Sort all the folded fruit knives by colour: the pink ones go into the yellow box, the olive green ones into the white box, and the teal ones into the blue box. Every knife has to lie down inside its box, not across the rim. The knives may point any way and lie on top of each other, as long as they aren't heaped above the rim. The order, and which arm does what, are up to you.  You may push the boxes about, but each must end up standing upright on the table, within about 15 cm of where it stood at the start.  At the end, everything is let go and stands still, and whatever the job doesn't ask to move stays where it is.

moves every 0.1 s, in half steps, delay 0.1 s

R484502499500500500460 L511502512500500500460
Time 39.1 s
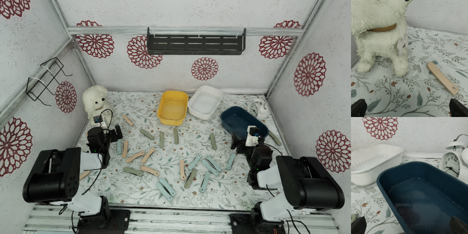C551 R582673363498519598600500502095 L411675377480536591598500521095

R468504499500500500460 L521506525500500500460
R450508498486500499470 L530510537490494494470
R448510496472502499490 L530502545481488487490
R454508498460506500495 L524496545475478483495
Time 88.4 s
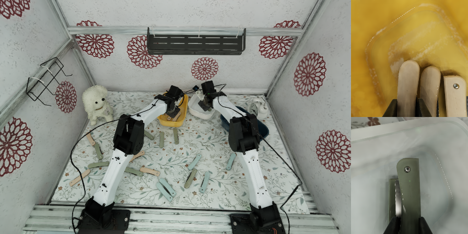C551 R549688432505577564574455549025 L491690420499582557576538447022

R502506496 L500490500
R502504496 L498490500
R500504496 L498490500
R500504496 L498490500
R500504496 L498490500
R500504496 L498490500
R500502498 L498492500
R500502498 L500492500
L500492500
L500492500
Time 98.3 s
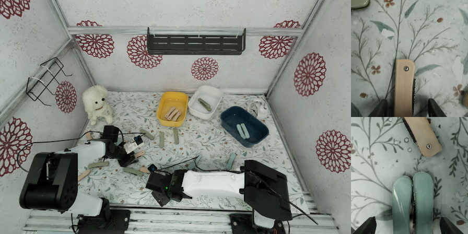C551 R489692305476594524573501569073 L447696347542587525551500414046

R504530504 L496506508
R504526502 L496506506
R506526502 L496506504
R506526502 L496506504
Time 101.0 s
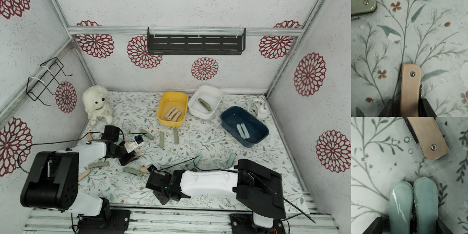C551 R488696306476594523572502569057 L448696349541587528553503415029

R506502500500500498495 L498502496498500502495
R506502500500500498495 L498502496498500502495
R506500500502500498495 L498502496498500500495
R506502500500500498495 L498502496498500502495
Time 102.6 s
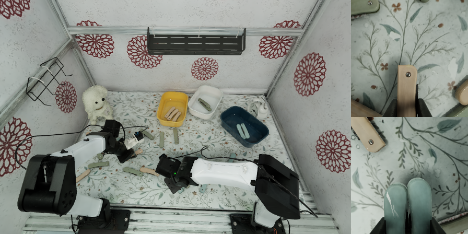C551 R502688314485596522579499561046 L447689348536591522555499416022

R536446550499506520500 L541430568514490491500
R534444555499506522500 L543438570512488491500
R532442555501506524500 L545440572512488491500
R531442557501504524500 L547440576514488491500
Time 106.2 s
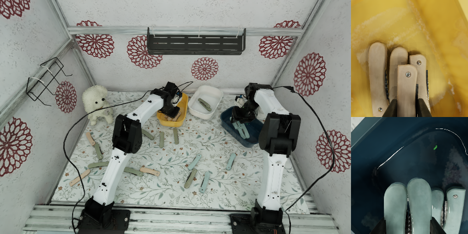C551 R583684389479597507598521502046 L495690411520592533581504441022

R490496537518506509500 L528474533517496485500
R489500533516506509500 L527480531517498485500
R489494533516506507500 L525484529515498485500
R490492535516506507500 L525478529515498485500
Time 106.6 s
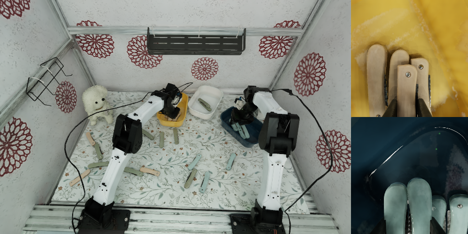C551 R583689389478597508598522500046 L495692412520591535582504443022

R489492533516506507500 L523480523511498487500
R489494531514506507500 L521482519510498490500
R489494529514504507500 L521486517510498490500
R489488531516504507500 L521486517510498490500
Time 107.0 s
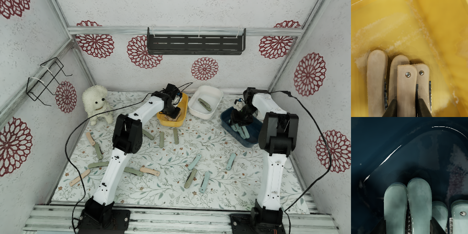C551 R583691389478597508598522498046 L496692413521591537582504443022

R489482531516504507500 L519486517510498490500
R491480528514504507500 L517484513508500490500
R489480529514502507500 L517484511506500492500
R489480529514502507500 L514484509506500492500
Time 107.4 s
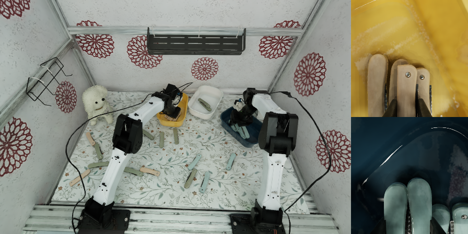C551 R583692390478597509598522498046 L496693414522589539583505444022

R491480528514502507500 L514484507504500492500
R491480528514502507500 L514484507504500492500
R493482524512500505500 L514486507504500494500
R495484516508500504500 L512484509506500494500
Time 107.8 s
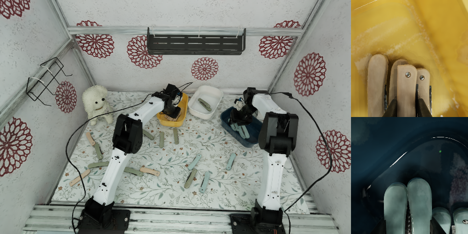C551 R583691392476596513597524498046 L496693414522589539583504444022

R498486506 L512486509506502494500
R500488502 L510486508506502496500
R500488500 L506486508
R502490500 L504488506
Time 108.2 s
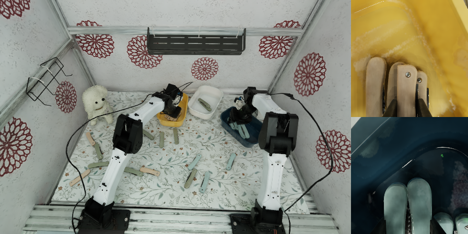C551 R582691393475596515597526498046 L498692414523589540583503444022

R502492498 L502490504
R500492498 L500492504
R500492498 L500492502
R500494498 L500492502
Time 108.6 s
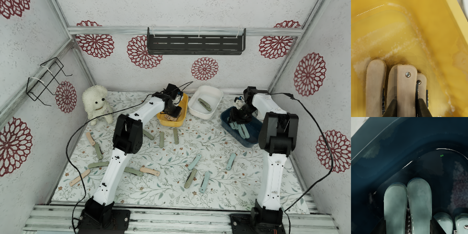C551 R582691393475596515597526498046 L498692415524588541583503444022

R502496498 L500494502
R500496498 L500494500
L500494500
L498494500
L500494500
L500494500
L500494500
L500494500
L500494500
R502498500502500498524 L498494500500500500525
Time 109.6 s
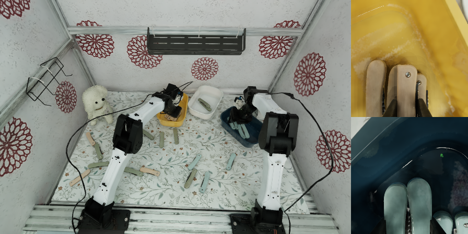C551 R582690393475596515597526498046 L498692415524588541583503444022

R502498500500500498524 L500494500500500500525
R502502498500500498514 L500494500500500500514
R502506498 L500494500
R502492496 L498478498
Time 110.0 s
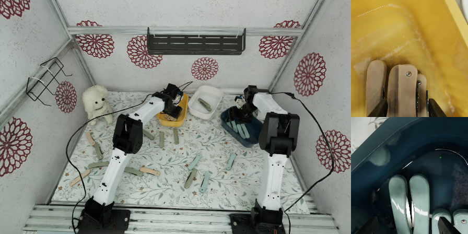C551 R582689393475595516597526499069 L498692415524588541583503444046

R504474494 L496464494
R499448486500504498500 L493440488498508502500
R497422482502506496500 L489420484496516504500
R489412468504508494500 L485412471496526504500
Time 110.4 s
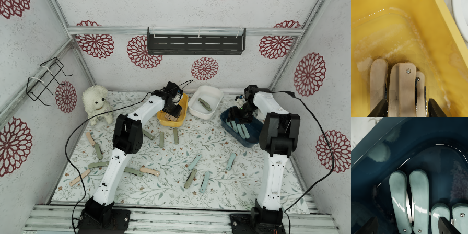C551 R582688392475596515597525498069 L498689415524589540583504444046

R482416457502510492500 L478428453492530506500
R471440441500512492500 L467474423485534513500
R461466428496512492500 L458488414485534513500
R457488424494512492500 L456496410486536511500
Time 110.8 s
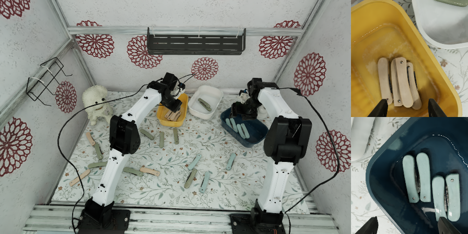C551 R580671385480596520597521493069 L497673408528589536573505432046

R459494434498512492500 L460494418492536506500
R459496440504514492500 L465500424498536502500
R459500442506514492500 L469508427500536500500
R457502444506514490500 L471512429500536498500
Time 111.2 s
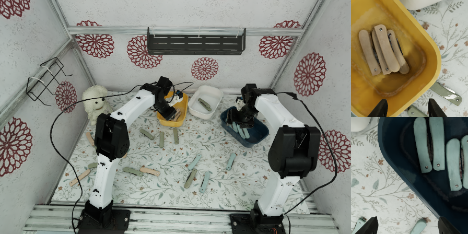C551 R572669371484597518598518489069 L491672393528592525560504420046

R458504448506516490500 L473512433502536496500
R460508450506516492500 L471512431500536496500
R462512446506516492500 L471512429500536496500
R462514446506518492500 L473512429500536496500
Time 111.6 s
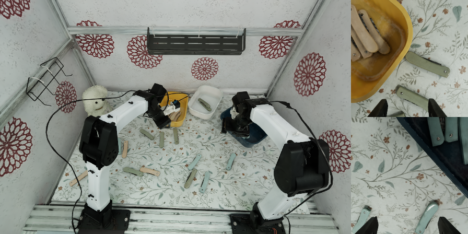C551 R565669360489597519598514485069 L487674383531593520547503412046

R460514446508518490500 L473516425500536496500
R460516446508518490500 L472516421500538494500
R462518446508518490500 L470518419498538494500
R464520448508520490500 L470518419498538494500
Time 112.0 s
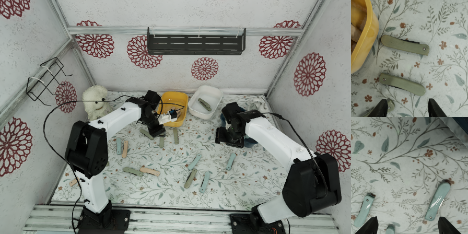C551 R557670349493597522598511481069 L483675371535593514531502405046

R464522448506520490500 L470518419498536492500
R464524446506520490500 L472518417498536492500
R464526446508522490500 L472520415496536492500
R465528443508522490500 L472520415496536490500
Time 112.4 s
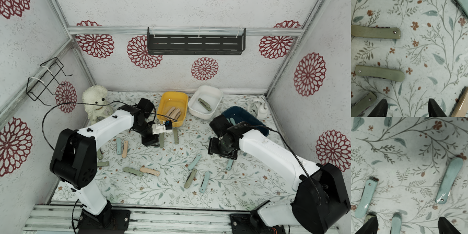C551 R548673336499597524597507476069 L477676357538592507512502401046

R468528445508522490500 L472522411496538490500
R468532447510522492500 L470526409496538490500
R468534447510524490500 L472528407494538490500
R470540449510524490500 L472538409493536488500
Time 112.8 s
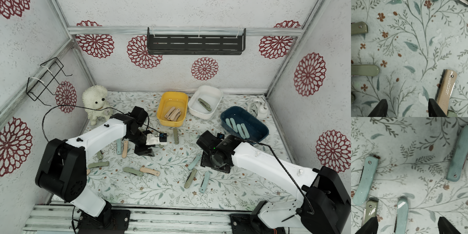C551 R541677324504597526596504472069 L473678345542591501494503400046

R472544453510524490500 L474544413493536488500
R489538474508520490500 L483536437494526490500
R493548482508520490500 L490540452494522490500
R495550488508516490500 L494544462496518490500
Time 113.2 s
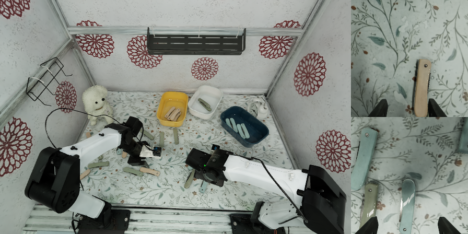C551 R535682316507596528594503466069 L469683335544590494479503402046

R493554486506514490500 L492552460494516490500
R496540490506508490500 L495540468492512492500
R500536500506508492500 L497534478494508492500
R504536504506506492500 L499536484492504494500
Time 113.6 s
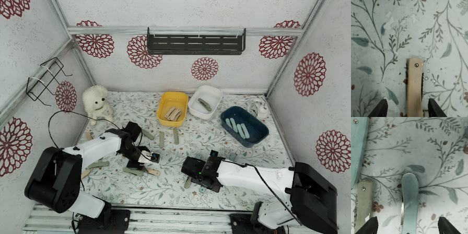C551 R533688313509595529592503462069 L469688332545589492472506404046

R506540502504504492500 L497542478488502497500
R506538502504502490500 L497542478486500497500
R504532502504500492500 L497540478486500497500
R504532502504500492500 L497538476486500497500
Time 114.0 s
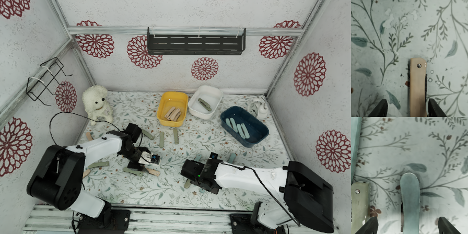C551 R532691313509595530592503460069 L469691332546589493470507405046

R508532502502500490500 L497538476486500497500
R508532502502500490500 L497536474486500497500
R508526502502500490500 L495530474486498497500
R510520502502500490500 L495526474486498499500
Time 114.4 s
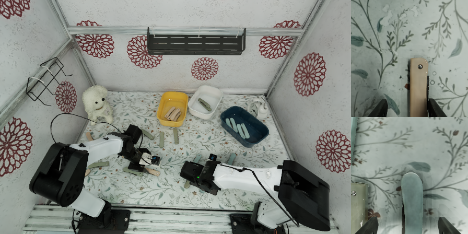C551 R532694313509595530592504460069 L469693332546588493470508405046

R510516502502500490500 L493526474486498501500
R512516501502500490500 L493524474484498501500
R512516501501500488500 L493524472484498501500
R512516501501500488500 L493524472484498501500
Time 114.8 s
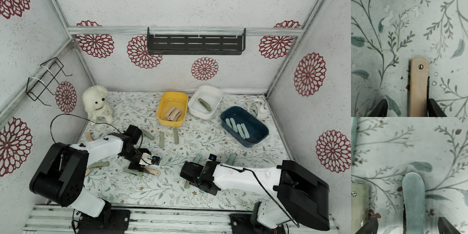C551 R532694313509595530591505460069 L469694333547588493470509405046

R512514499502500490500 L493520476486498501500
R508506502 L493516480490500502500
R504502502 L496510490494500502500
R504502500 L496506492
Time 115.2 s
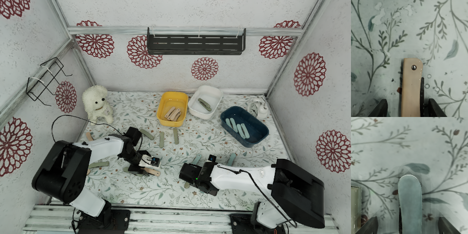C551 R533696313512594531592501460069 L469696330548587489471504404046

L496506492
L496506492
L496506492
L496506492
L496506492
L496506492
L496506492
L496506492
L496506492
R502502498498500500495 L496506492496500502495
R502502498498500500495 L496506492496500502495
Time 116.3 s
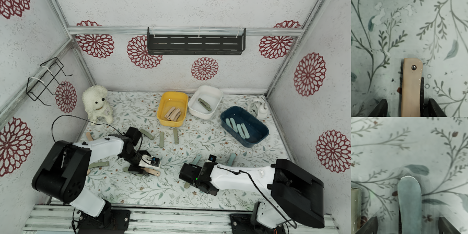C551 R533696313513594532592501460068 L469696330548587489471504404045

R502500498498500498495 L496504494498500502495
R504500498498500498495 L498504496498500502495
R506500498498500498495 L496504496498500502495
R504500498498500498495 L496504496500500504495
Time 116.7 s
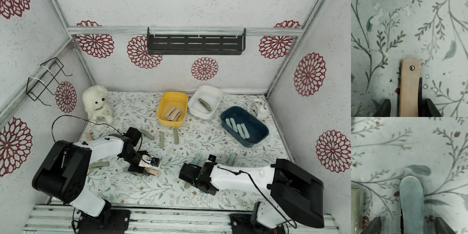C551 R532696313512594532592502460061 L469696330548587488471503404038

R506500496498500498495 L496504496500500504495
R504500496498500498495 L496504496500500504495
R504500496498500498495 L494504498500500504495
R504500496498500498495 L494504498500500504495
